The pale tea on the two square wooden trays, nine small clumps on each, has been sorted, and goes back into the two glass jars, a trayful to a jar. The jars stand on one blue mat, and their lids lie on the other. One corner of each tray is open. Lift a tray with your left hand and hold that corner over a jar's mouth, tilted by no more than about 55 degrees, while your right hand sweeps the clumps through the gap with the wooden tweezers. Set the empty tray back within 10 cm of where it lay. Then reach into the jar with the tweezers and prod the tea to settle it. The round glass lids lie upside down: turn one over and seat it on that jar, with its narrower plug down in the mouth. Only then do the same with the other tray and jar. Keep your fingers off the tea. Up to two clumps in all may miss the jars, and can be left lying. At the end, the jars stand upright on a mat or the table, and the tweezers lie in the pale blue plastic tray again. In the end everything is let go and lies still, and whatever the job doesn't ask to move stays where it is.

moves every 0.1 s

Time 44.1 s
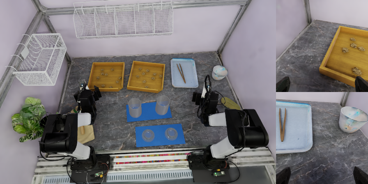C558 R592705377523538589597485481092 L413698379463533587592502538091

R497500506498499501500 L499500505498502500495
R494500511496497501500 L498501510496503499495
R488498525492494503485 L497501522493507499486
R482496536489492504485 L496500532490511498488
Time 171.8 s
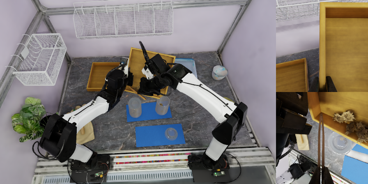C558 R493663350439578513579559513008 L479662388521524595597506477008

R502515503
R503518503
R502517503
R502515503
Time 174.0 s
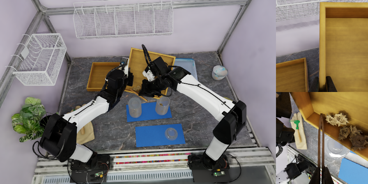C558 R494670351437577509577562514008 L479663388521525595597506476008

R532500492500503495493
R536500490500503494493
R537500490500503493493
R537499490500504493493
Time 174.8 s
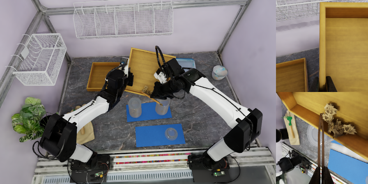C558 R510670347440579510580559514008 L479662388522524595597506476008

R536500489500503493493
R536500488500503493493
R535500487500503493493
R536501487500503493493
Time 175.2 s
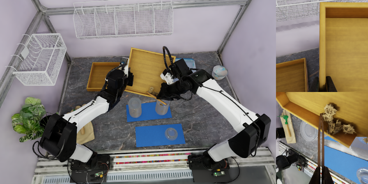C558 R517669346441580511581557514008 L479662388522524595597506476008

R535501487500503493493
R535502487499502493493
R535502487499502493493
R535503486499502493493
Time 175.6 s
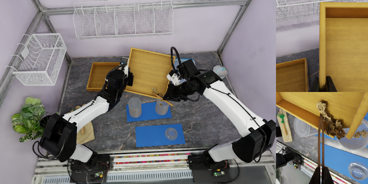C558 R525669344443581512582556513008 L479662388521524595597507477008

R534503484499502493493
R533503483499502494493
R531504483499502495493
R529503482499501496493
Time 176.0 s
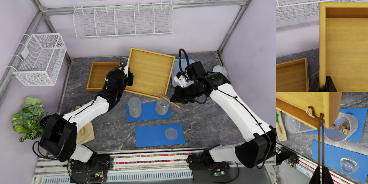C558 R534671342446583513584553512008 L479662389521524595597507477008

R525500481499500496493
R523498480499500497493
R516492478
R510485476
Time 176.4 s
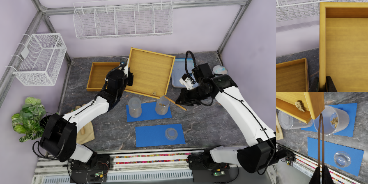C558 R540671339447584513585552510008 L479662388521524595597507477008

R500477476
R493470479
R480467486
R474470491
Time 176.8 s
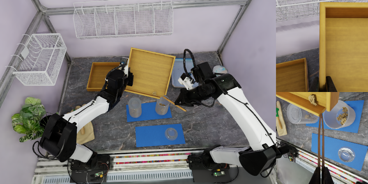C558 R537665335447584512584552514008 L479662388521524595597506477008

R480481495499503499493
R484489499498504499493
R487492502498505499493
R485490503499504499493
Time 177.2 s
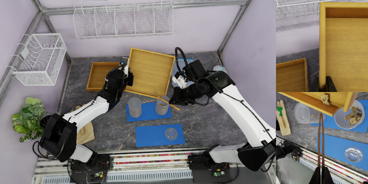C558 R529661335447584510585552514008 L479662388521524595597506477008

R486489504501503500493
R488489504501503500493
R491489503502503500493
R492489503502503501493
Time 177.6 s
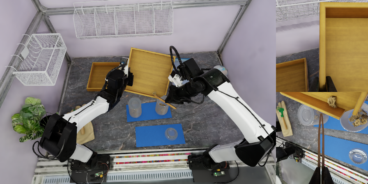C558 R525660336447584510585551513008 L479662388521524595597506477008

R492490503502503501493
R492489503502503501493
R491489503502502500493
R494490502
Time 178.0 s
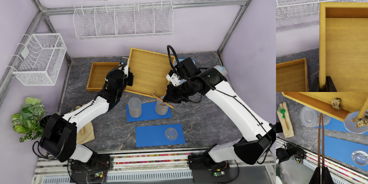C558 R522660337447584510585552512008 L479662388521524595597506477008

R497491501
R499492500502502500493
R499491500
R499491500
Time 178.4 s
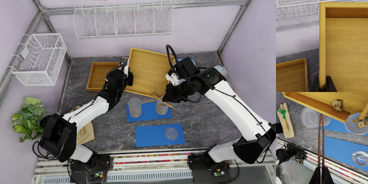C558 R522659337447584511585552512008 L479662388521524595597506477008

R500493499
R501496499
R502498498
R501498498
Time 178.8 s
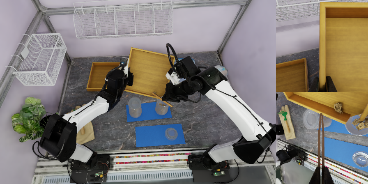C558 R521658337447584513585551512008 L479662388521524595597506477008

R501499498
R501499498
R501499498
hold
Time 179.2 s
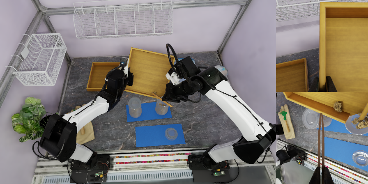C558 R522658337448584513585551512008 L479662388521524595597506477008

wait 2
R498502503
R496505506
R494512511500500501493
R493517515
R493521516
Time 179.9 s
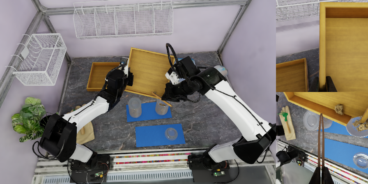C558 R521659338447584514585552512008 L479662388521524595597506477008

R495523515
R496522513
R498519512
R498518511
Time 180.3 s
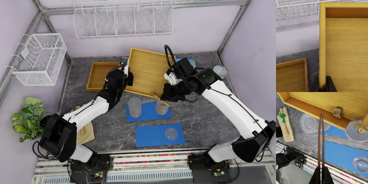C558 R520662341447584514585552512008 L479662388521524595597506477008

R498517510
R498518509
R498519509
R499517508
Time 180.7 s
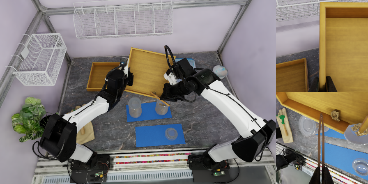C558 R520664342447584514585552512008 L479662388521524595597506477008

R498515507
R498512506
R498512505
R499512504
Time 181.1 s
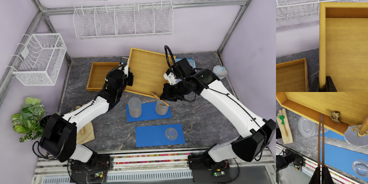C558 R520665343447584514585552512008 L479662388521524595597506477008

R499512504
R499510503
R499506502
hold
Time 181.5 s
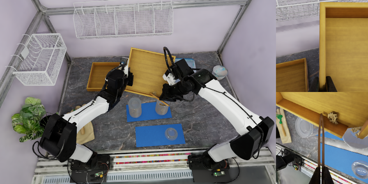C558 R520668343447584512585552512008 L479662388521524595597506477008

hold
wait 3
R503501500
R505502500
R510503500
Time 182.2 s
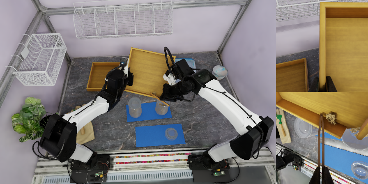C558 R520669344447584512585552511008 L479662388521524595597506477008

R514503499
R518500496501500500493
R523499494
R528499492502501497493
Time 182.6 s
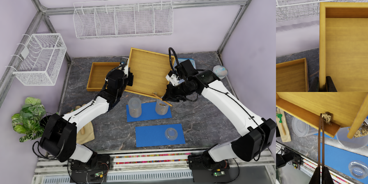C558 R524670344445583511583554512008 L479662388521524595597506477008

R530499490501501496493
R530500488501501496493
R529501487500501496493
R528503485500500496493
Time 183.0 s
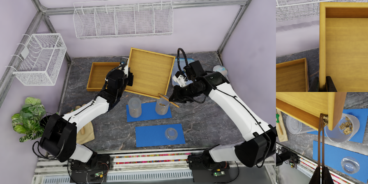C558 R532670342446583513584553512008 L479662388521524595597507477008

R526503485500500496493
R524502483499500497493
R522500482499500497493
R515493480
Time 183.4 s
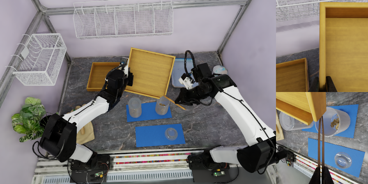C558 R539671340447584513585552511008 L479662388521524595597507477008

R509487478
R499479479
R493472481
R479468488
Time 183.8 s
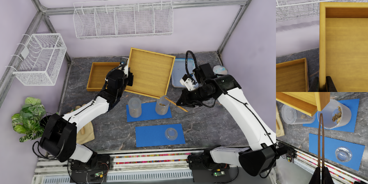C558 R538666335447584512585551513008 L479662388521524595597506477008

R474471493
R480481497
R483491502497504499493
R486494504498505499493
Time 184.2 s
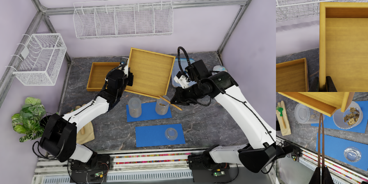C558 R531660334446584512584552515008 L479662388521524595597506477008

R484492504499504499493
R485490506501503500493
R487490507502503500493
R490491506502503500493
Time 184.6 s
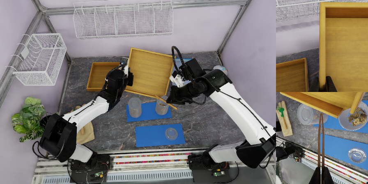C558 R526660335447584510585552513008 L479662388521524595597506477008

R490491505502503500493
R491491505502503500493
R490491506502502500493
R490491506
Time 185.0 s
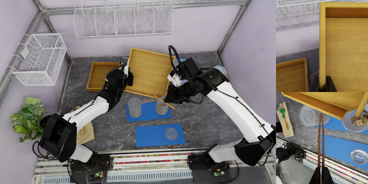C558 R524660336447584510585552512008 L479662388521524595597506477008

R493492505
R496492503
R498493502502502500493
R498492502502502500493
R498493502
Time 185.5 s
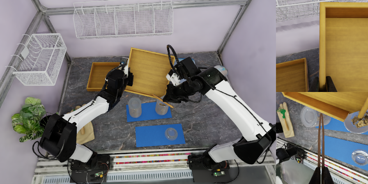C558 R522659337447584510585552512008 L479662388521524595597506477008

R498492502
R499494501
R500497501
hold
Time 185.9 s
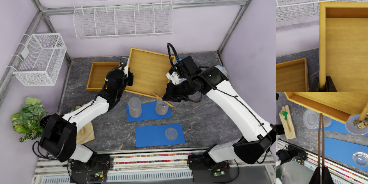C558 R522657337447584513585552512008 L479662388521524595597506477008

hold
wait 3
R500499499 L501501503497500500492
R500497499 L502503506494500501492
R500494499 L504506514487500503492
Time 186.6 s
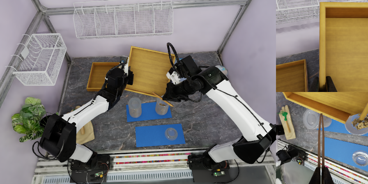C558 R522657337447584513585551512008 L479660389522524595597506476008

R500491499 L507516519479500505492
R500490498499502500493 L506533524472500507492
R501491497497504501493 L502550523466499510492
R502497496495508501493 L496568521464498511492
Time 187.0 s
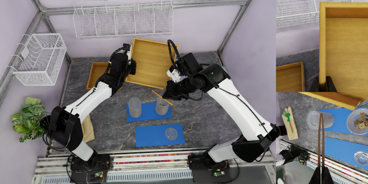C558 R521653337447583514585552511008 L483654398522534591597502476008

R502502496493512502493 L493576520465497510492
R501504496493512502493 L491573514469497509492
R502505496493513502493 L491571512473497508492
R502504497494514503493 L492566512476497506492
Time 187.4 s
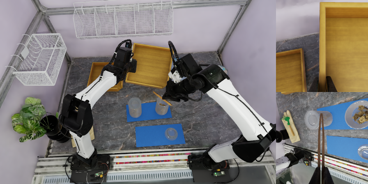C558 R521654337448584513585553498008 L482668406517556581598502479008

R502503498494515504493 L492564515478496505492
R502501498496512504493 L493554511481497505492
R502501499497513504493 L493556510481498505492
R501501500496514504493 L494558509481498505492
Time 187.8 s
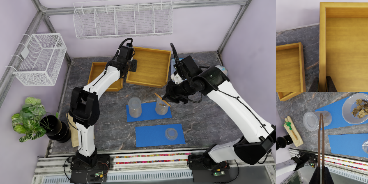C558 R521656336448584514582554482008 L481680414513567573598500482008

R501502499495515504493 L495562513480499505492
R501501500497512504493 L494558507481499505492
R502503501496514504493 L493562504481499505492
R502503501495516504493 L492564502481499505492
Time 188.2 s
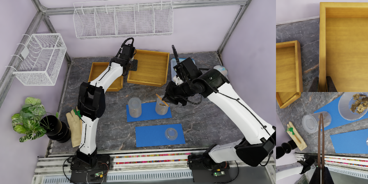C558 R521657336448584516578555469008 L481690420511573567599500484008

R502502501495516504493 L494559502483500505492
R502503502494518505493 L493563499484500505492
R503504503493521505493 L492565494486500504492
R504505504492523506493 L493563493488500504492
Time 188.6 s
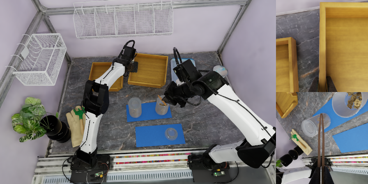C558 R521658336448584518571554454008 L481700423510577563599500484008

R504504505491525506493 L493561493490500503492
R504504507491525506493 L493558492490500503492
R505504508491526506493 L493556490490501503492
R506505508491525506493 L492551490490501504492
